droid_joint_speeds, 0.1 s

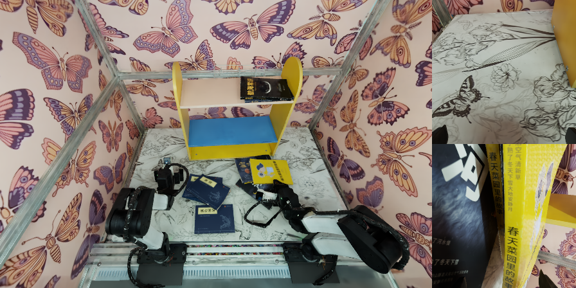R joints 31 74 5 38 25 -73, 281 -219 55, 88 3 -47, 47 -3 88, 55. L joints -3 90 19 47 -12 2, 374 318 79, 90 16 -40, 13 -99 -11, 94. Camera -126 66 883, 64 1 -77, -1 -100 -2

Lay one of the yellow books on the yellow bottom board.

[-0.16, 0.23, 0.18, 0.06, -0.14, -0.09, 0.40, 0.00, 0.00, 0.00, 0.00, 0.00, 0.00, 0.00]
